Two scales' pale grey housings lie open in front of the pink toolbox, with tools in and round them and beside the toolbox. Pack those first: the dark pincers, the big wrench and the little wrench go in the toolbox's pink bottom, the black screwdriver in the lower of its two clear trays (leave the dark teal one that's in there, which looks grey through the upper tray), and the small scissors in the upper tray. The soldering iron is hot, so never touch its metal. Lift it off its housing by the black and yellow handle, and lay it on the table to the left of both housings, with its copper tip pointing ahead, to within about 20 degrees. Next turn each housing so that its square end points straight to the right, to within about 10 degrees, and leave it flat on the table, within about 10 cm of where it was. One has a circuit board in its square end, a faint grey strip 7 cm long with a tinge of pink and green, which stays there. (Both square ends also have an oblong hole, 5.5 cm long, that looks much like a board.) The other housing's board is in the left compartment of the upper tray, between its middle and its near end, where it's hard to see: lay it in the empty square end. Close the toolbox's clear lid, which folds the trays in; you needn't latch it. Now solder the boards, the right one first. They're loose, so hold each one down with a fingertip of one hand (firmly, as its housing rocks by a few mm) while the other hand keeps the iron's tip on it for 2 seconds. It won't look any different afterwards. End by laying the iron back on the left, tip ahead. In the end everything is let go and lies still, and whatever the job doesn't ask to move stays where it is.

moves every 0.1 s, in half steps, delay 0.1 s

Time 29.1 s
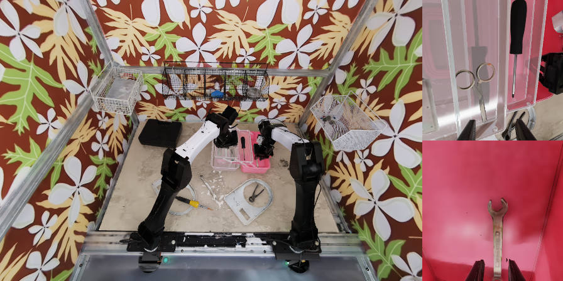C551 R572710390487599501599513493020 L531677388540590515591460494041

L501492503
L501494503
L501494503
L501494503
R503482499 L480480491504502501500
R504464499 L458466480505502504500
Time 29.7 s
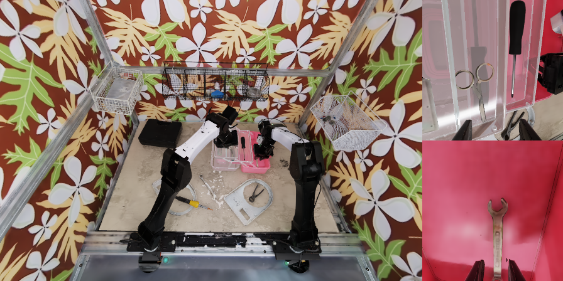C551 R572710390487599500599513493020 L531676388541590516591460494045

R506426500 L415454459508506509500
R509394503 L382446448513508513500
R502366494502498501500 L360470439517512518500
R492356479500496500500 L356496440520516521500
R455380445497486497500 L359532441519518525500
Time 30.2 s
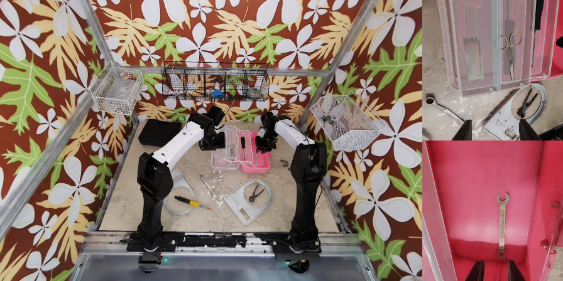C551 R571693393486599505599514493020 L511667376536591518593465491045

R421406419496476494500 L363552444518520527500
R389438402496468492500 L366560447518520527500
R382456406501468492500 L365558449520522528500
R387480414505470491500 L367552450521522526500
R392500418506474489500 L365550449520524528500
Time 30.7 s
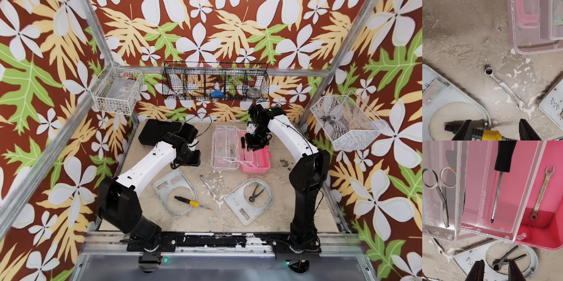C551 R550673378485599505598514514020 L481676360524594524596480482045

R392528426508474488500 L373548452518524527500
R389546434510474489500 L381548452514524528500
R392568443514476490500 L414540467510522522500
R396578453515478492500 L440530478506520519500
R397588460517480493500 L473520493502518513500
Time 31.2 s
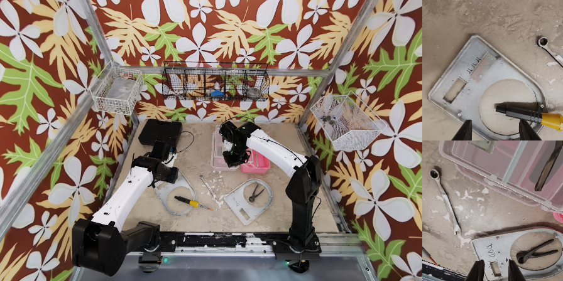C551 R526679358490599503592508538020 L457683349513594532596495474045

R394592465518480496500 L487514500499514508500
R400604471516482495500 L497512503498510506500
R408618474513484492500 L497512501497506503500
R444608492509492492500 L497512501
R472592508506498494500 L498514499
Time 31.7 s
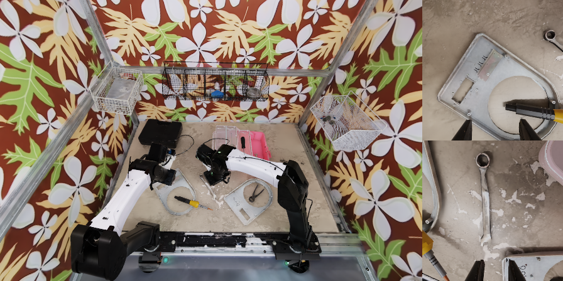C551 R506693346491599509584503554020 L455684348512593533595499468045

R492562518506504496500 L498512499
R499542523506506496500 L500512500
R503536518504504495500 L500508500
R506538515502504494500
R508538513503504492500
